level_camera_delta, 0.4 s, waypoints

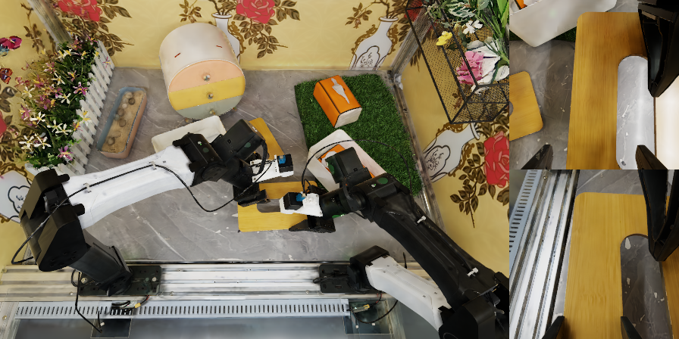R 105 703 228, -71 71 -7, -10 0 100, 45. L 35 679 301, 55 83 6, 11 0 -99, 64. Camera 846, 2 89 46, 100 -2 0

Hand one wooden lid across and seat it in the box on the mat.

R509496509500504500486 L451478476500480500501
